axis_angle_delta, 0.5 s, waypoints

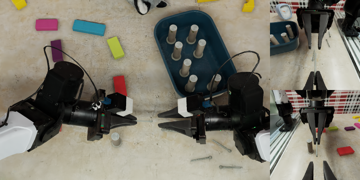R 212 -62 106, 1 98 -20, 100 -1 0, 15. L 212 13 105, -3 -90 -43, -100 3 1, 3. Camera -2 0 853, 36 0 -93, 0 -100 0

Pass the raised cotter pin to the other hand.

right position: -0.2 2.0 0.0; rotation: -0.05 -0.93 -0.37 0.8; gripper: 1.6
left position: 0.0 0.0 0.0; rotation: 0.13 0.01 0.99 0.9; gripper: 0.0
